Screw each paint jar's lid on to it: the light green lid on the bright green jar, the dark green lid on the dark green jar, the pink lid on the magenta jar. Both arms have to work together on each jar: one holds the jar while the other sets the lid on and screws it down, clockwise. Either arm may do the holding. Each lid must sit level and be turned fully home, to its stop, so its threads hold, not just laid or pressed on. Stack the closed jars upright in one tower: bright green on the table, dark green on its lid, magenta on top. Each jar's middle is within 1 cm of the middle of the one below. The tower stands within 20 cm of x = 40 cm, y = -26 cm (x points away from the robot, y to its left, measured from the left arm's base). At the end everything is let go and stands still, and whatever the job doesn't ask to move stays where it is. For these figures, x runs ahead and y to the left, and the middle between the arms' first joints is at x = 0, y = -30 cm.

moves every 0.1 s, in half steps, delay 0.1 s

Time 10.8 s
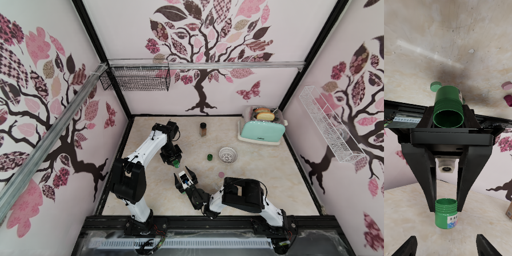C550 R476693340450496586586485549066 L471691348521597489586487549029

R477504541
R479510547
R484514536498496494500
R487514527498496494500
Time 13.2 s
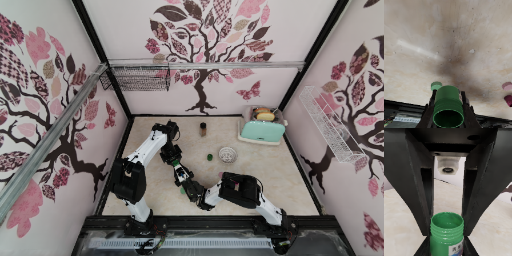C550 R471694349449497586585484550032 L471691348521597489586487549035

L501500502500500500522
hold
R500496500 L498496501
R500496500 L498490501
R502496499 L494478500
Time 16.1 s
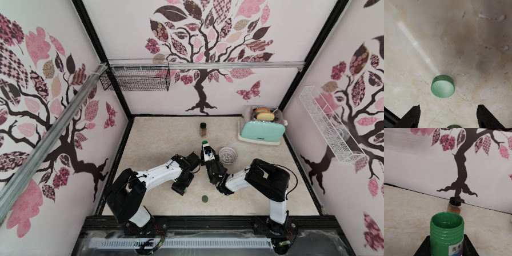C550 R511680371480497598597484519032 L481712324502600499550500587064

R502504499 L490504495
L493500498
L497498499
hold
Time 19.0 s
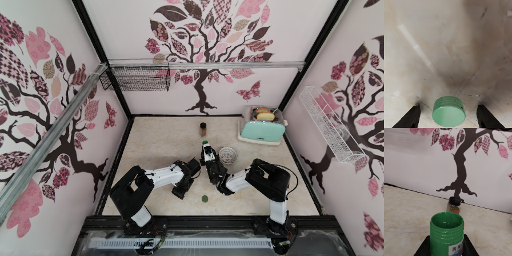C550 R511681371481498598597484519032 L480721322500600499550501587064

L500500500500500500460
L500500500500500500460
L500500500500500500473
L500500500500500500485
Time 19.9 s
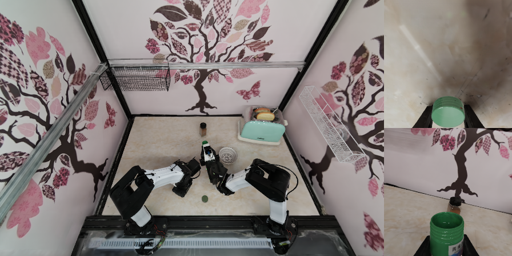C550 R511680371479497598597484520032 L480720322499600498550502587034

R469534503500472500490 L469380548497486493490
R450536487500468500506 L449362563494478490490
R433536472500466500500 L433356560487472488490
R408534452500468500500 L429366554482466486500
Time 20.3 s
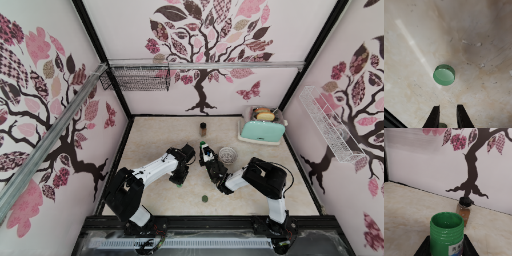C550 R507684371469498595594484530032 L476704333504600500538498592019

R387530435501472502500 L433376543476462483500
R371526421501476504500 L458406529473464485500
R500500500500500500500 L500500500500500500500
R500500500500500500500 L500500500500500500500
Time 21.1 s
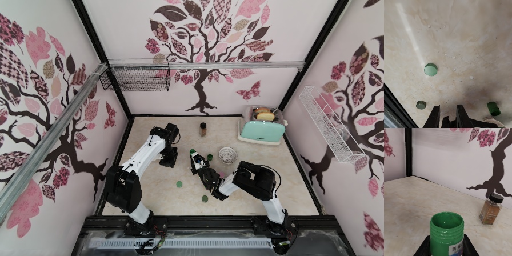C550 R493690363457500590589483543032 L467688345511599497519501598018

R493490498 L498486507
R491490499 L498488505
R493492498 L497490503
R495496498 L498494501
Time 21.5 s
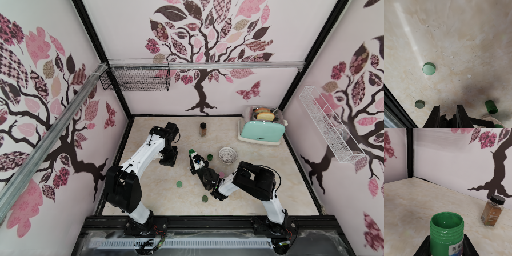C550 R492689363456499590589483543032 L467687346511599499518499598018

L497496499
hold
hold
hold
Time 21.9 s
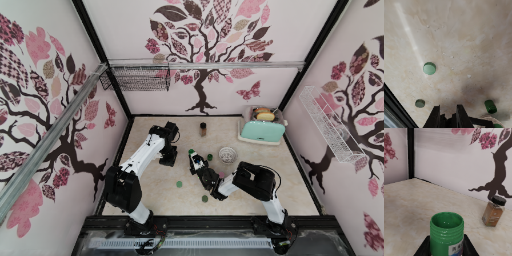C550 R492689362456499590589484543032 L466686345511599498518500598018

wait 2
L504506499
L505512496
R503498501 L512540480503508503522
R505498502 L519568467505514507522
R526486511500510500500 L531596452506520510535
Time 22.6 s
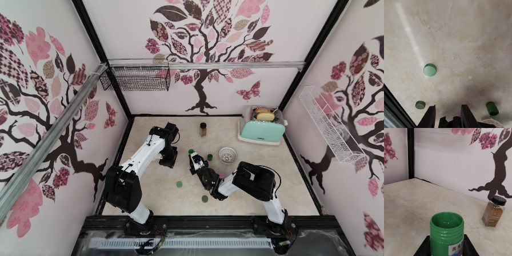C550 R492689362456499590589484543032 L466690344510599496519502598034

R548474520503518501500 L540602454514522509524
R576458530503530503500 L535588469518518508513
R600448536503538503500 L530572484519512505500
R597456535503538501500 L522538507520504501500
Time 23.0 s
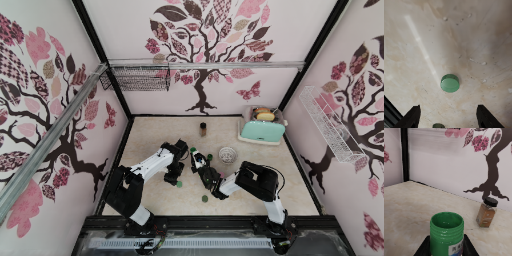C550 R496685364462497592592486537032 L471706332502600493532506594064

R584468529501532497500 L514518514517500500500
R555492515498522494500 L508506514513498499500
R535508508496514491500 L503504507508498499500
R523514504496508491500 L501504502506500500500
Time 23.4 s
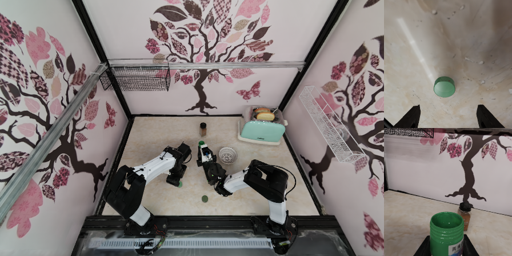C550 R506678368475494597596489524032 L473709334502600499534501594064

R518512502498506490500 L500504500
R518510502499504492500
R518510502499504492500
R513506501498502494500
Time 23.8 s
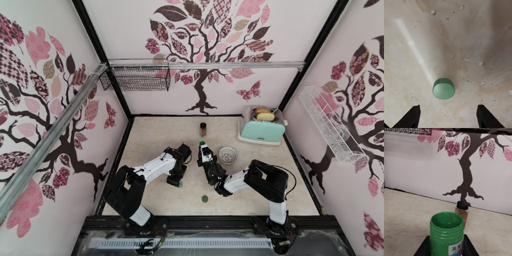C550 R507679369477495597597487522032 L473710334501600500534499594064

R509500501
R503496501
hold
hold
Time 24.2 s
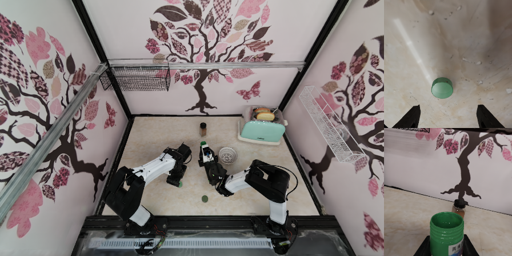C550 R508679369478496597597486522032 L473710334502600502534498594064

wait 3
L503504492498500501500
L507506484494500502500
L509518484495500504500
L507528484495498504500
L503542490495498504500
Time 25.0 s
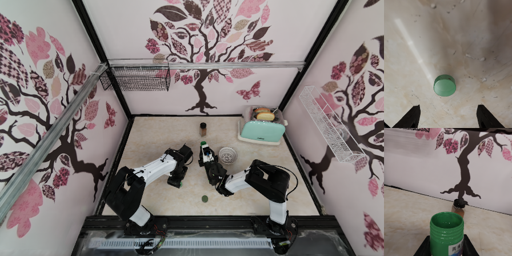C550 R509679369478496597597485522032 L474711332501600501535499594064

L501550497495498504500
L501552504
L501550504
L501540504
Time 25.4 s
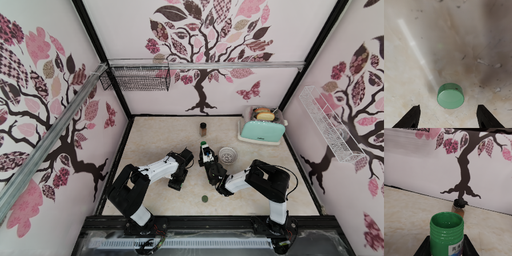C550 R509679369478496597597485522032 L474717330500600499534501594064

L501532504
L501522504
L501516504
L501514502
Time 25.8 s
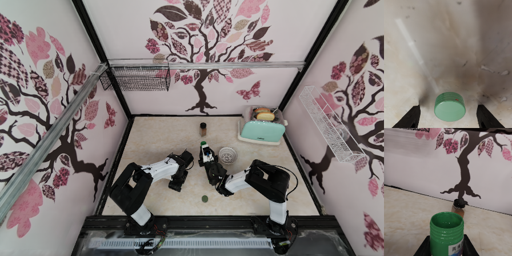C550 R509679369478496597597485522032 L474720331500600500534500594064

L500512500
L499512498
L497512497
L497510499
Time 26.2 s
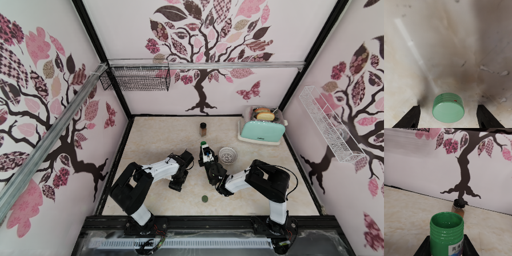C550 R509679369478496597597485522032 L474721331500600500534500594064

L500504500
L500502500
hold
hold
L500500500500500500460
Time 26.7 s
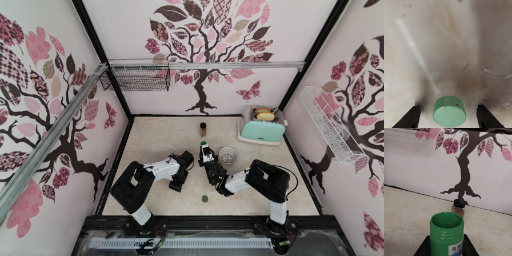C550 R509679369478496597597485522032 L474721331500600499534501594064

L500500500500500500460
L499500498498500501473
L499498496498500501485
L499492496498500501485
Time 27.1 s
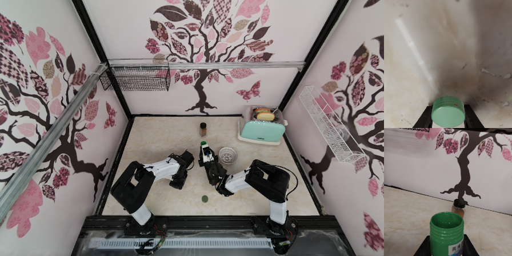C550 R509679369478496597597485522032 L474722331500600499534501594034

L499486496498500501485
L496464501497494497490
L497442508495490493490
R494504496 L496408527495480487490
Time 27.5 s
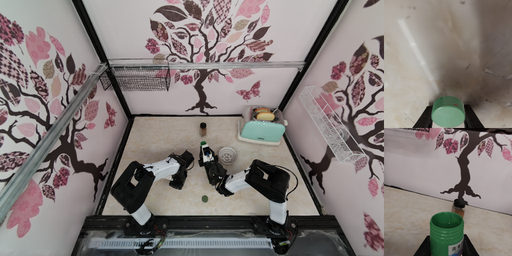C550 R509679369478496597597485522032 L474720331499600497533503594034

R489510494 L491382538493472481490
R469528486500496500500 L481360546489466478490
R450546481500492500500 L476352544484466476490
R416570466500486500500 L474360534481468478490
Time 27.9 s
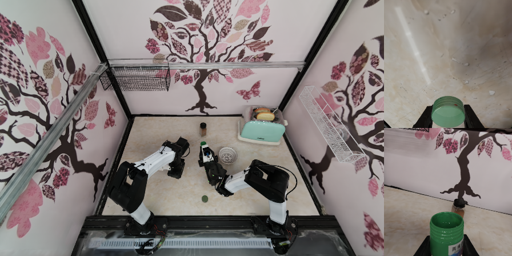C550 R508680368478496597596485522032 L473704341507600498519501598034

R395582455500480500500 L477374524477472479490
R381566441503474501500 L485416506475480484490
R375548433503470503500 L492444495475484486490
R380518429501468504500 L497474482479490489490
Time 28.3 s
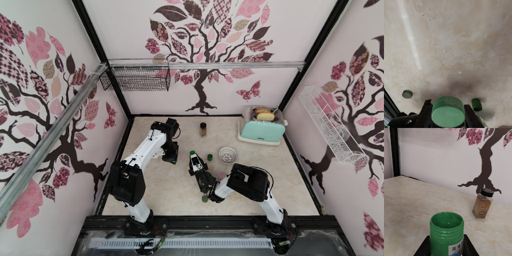C550 R491693361467498594593483533032 L469685350516599496503504600034

R384504429501468504500 L502488482486492491490
R409502443500474500500 L505494485491494493490
R430514458499480496500 L505494492495496493490
R460530475499488492500 L503494492495496493490
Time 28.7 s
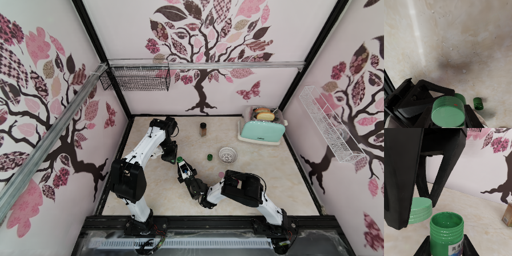C550 R475691351454495589588486545032 L469684349518598490500510600034

R475528486499492492500 L504494494495498493490
R484528491498494494500 L504494494498498494490
R486524491498494494500 L502494495498498494490
R486524491498494494500 L500494496
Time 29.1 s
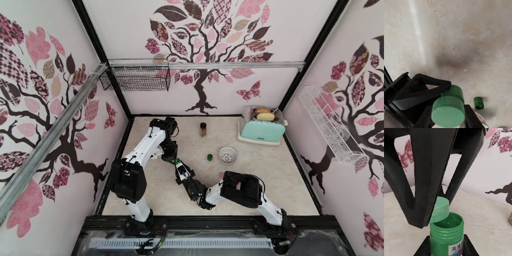C550 R473691350452496588587485547032 L469684349519598490500510599034

R486522492498496494500 L500494496
R488520492 L501496497
R491514493 L501496497
R496506495
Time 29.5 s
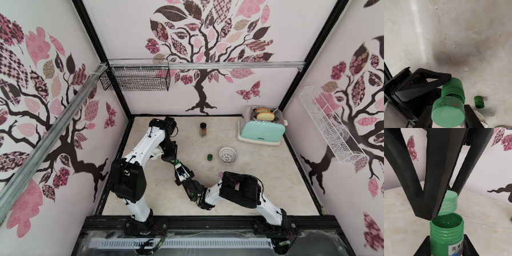C550 R472694349451497587586484548032 L469684348521597489500512599034

hold
hold
hold
hold
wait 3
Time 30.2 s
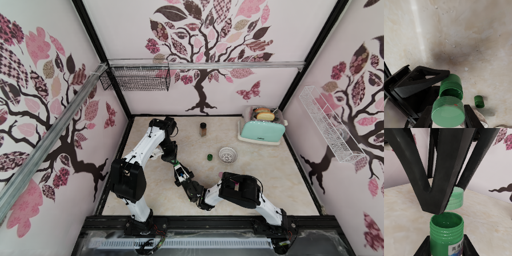C550 R471694349450498587586483549033 L470684348521597489500512599034

hold
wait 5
L501506502
L501510504
L504516505
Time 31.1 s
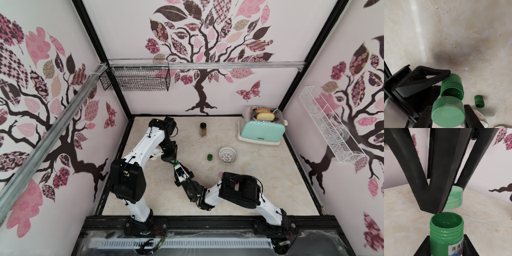C550 R471694349450498587586483549033 L469684348521597489499512599034

L508520510
L509520512
L508518514
L507512512
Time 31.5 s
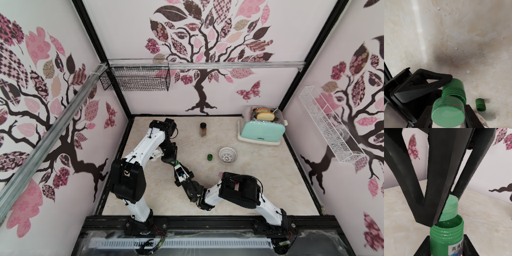C550 R471694349450498587586483549033 L469686347521597488499513599034

L507508512
L506506510
L506506510
L505506509
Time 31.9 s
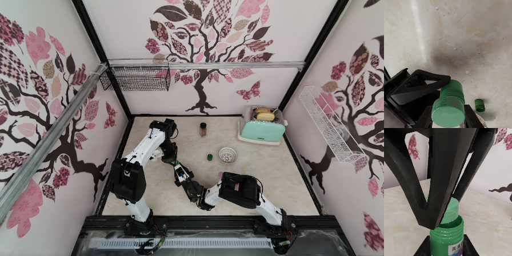C550 R471694349450498587586483549033 L469686348521597489498512599034

L505506507
L502506506
L501504504
L501504502
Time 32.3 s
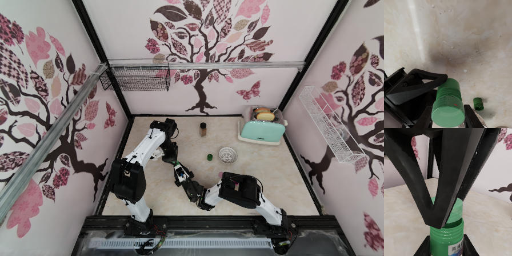C550 R471694349450498587586483549033 L470687349522597490499510599034

L500504500
L500504500
L500504500
hold
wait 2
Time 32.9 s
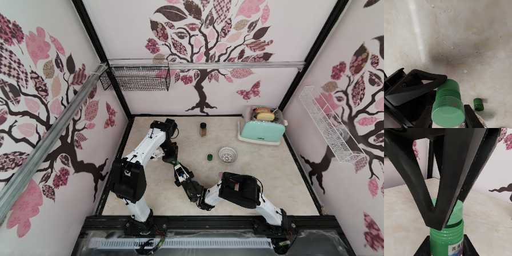C550 R471694349450498587586483549033 L470687349521597490499511599034

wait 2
L502502499
L504504499
L506512498500508500490
L506518498502514499490
L506520498504516499490
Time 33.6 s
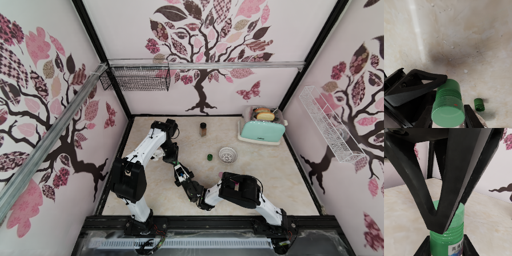C550 R471694349450498587586483549033 L471688349521597489500511599034

L504518499504518499490
R500496500 L504512499504516499490
R500492500 L501508497502512499490
R498492501 L501506497500508500490
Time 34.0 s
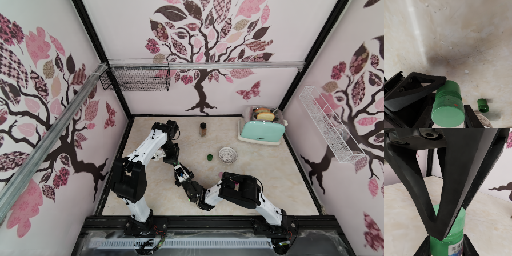C550 R472696349451500587586482549033 L471690349521597490506509599034

R497490499 L501506497
R497492499 L501506497
R497492499 L501506497
R498492501 L501506497
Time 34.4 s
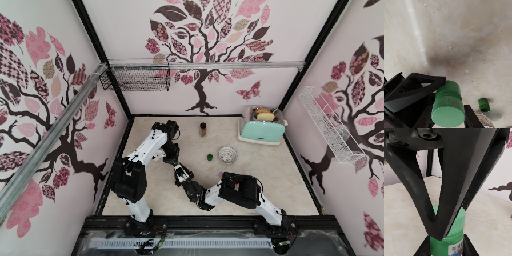C550 R472696349451499587586482549033 L471690349521597490507509599034

R497492499 L501506497
R497490499 L501506497
R497490499 L501504497
R498490501 L499504498
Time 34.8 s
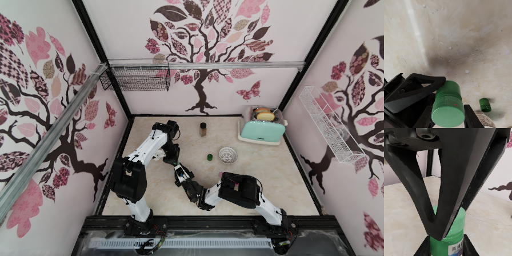C550 R472696349451499587586482549033 L471690349521597490509509599034

R497490499
R497490499
R497490499
R498490501
R498490501
R497490499
R497490499
R497490499 L499502498503516497490
R500490500 L499502498507532495490
R500490500 L499502498514568492490
R500488500 L501500497522598489490
R500490500 L501498497527622487490
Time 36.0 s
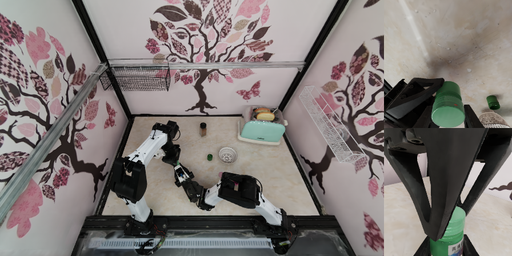C550 R472696349450500587585482549033 L471691349521597489527505596034

R500490500 L499498498531638486490
R500490500 L499498498533646485490
R499490498 L499498498533652485490
R499490498 L499498498535650484490
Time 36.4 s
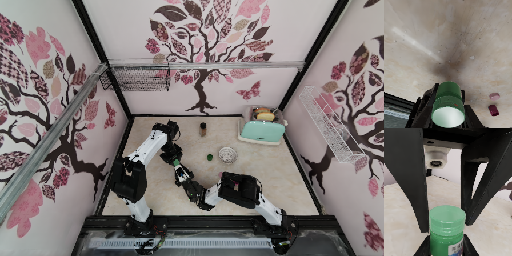C550 R472696349450500587586482549033 L471691349521597489578490562034

R499490498 L499498498535650484490
R499490498 L500496500529626487490
R497490499 L502496499524602489490
R499492498 L503494501516564492490
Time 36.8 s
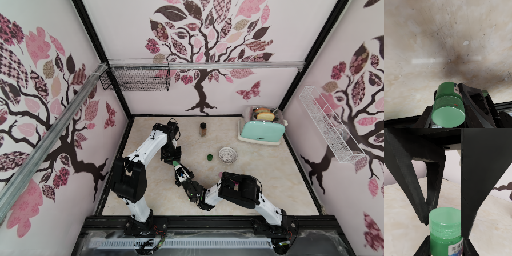C550 R472696349450499587586483549033 L471691349520597488598480499034

R499494498 L503494503510538494490
R499496498 L503494503507520495490
L503494503505510496490
L503494503505506496490
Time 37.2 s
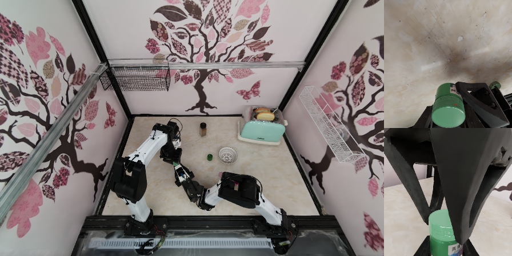C550 R472695349450498587586483549033 L471691349520597488595478479034

L503494503503504497490
L503494503503504497490
L503494503
L503494503
